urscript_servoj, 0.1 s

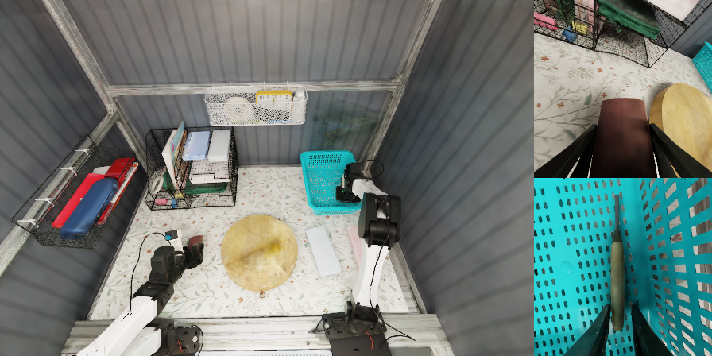R joints -14 125 91 -32 3 -1, 491 -425 19, 36 -13 -92, -22 -97 4, 26. L joints -11 52 13 6 1 -20, 283 242 85, 81 -19 -55, -1 -95 32, 66. Camera -100 -36 899, 65 -3 -76, -8 -100 -3
servoj([-0.2399, 2.1892, 1.5915, -0.5589, 0.0507, -0.0260]) # right
rq_move(182) # right
servoj([-0.1856, 0.9075, 0.2210, 0.1075, 0.0240, -0.3553]) # left
rq_move(68) # left

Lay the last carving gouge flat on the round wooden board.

servoj([-0.2399, 2.1892, 1.5914, -0.5575, 0.0510, -0.0260]) # right
rq_move(194) # right
rq_move(113) # left
